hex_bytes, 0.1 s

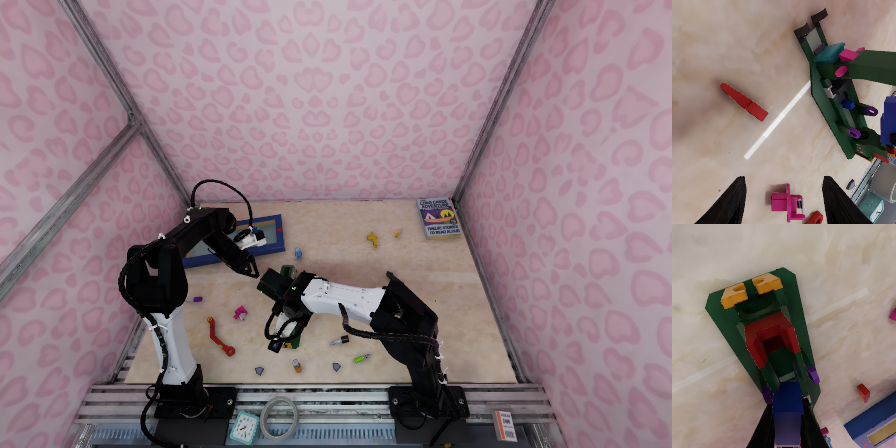R -148 807 328, -24 95 19, -89 -29 34, 18. L -289 797 465, 48 85 -21, 65 -50 -57, 56. Camera 884, -1 77 64, 100 2 0

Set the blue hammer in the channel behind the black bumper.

8037FF8128298197D0FFF8008008008008008006AA
